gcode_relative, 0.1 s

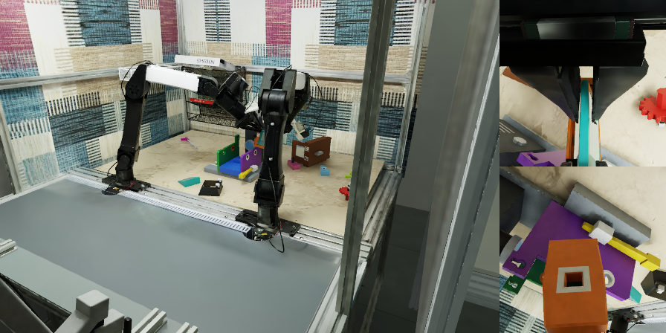R 317 -172 186, 5 56 -82, -87 -38 -31, 13. L 285 -127 216, 53 -54 -66, -85 -38 -37, 14. Camera -864 -705 576, 82 44 -37, 47 -88 0

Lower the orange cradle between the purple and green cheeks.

T1 G91 G1 X-0.7 Y-0.3 Z0.0 A0.4 B-0.9 C-0.2 S0.0
T2 G91 G1 X-0.5 Y-0.4 Z0.1 A0.0 B0.0 C0.0 S0.0
